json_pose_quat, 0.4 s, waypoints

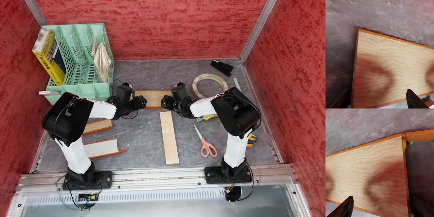R 380 -68 34, 61 35 -71, -4 -88 -47, 76. L 385 97 37, 60 -38 -70, -1 -88 47, 76. Camera -164 -1 848, 53 -3 -85, -4 -100 1
{"right": {"position": [0.380, -0.068, 0.034], "rotation": [0.223, -0.920, 0.094, -0.308], "gripper": 0.076}, "left": {"position": [0.385, 0.097, 0.037], "rotation": [0.232, 0.920, 0.071, 0.307], "gripper": 0.076}}

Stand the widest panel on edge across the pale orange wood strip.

{"right": {"position": [0.366, -0.055, 0.074], "rotation": [0.248, -0.915, 0.083, -0.309]}, "left": {"position": [0.369, 0.085, 0.075], "rotation": [0.260, 0.915, 0.059, 0.303]}}
